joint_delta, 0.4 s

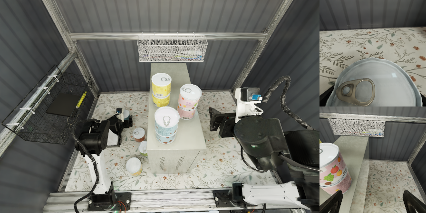R joints 71 68 103 -73 64 35, 208 -160 453, 96 5 -28, 6 -100 2, 90. L joints 2 123 42 62 7 2, 494 300 27, 95 -9 -31, -10 -100 0, 91. Camera -51 60 794, 63 -1 -77, -2 -100 -1

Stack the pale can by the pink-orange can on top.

R500500499501500499501 L501499500499502500442
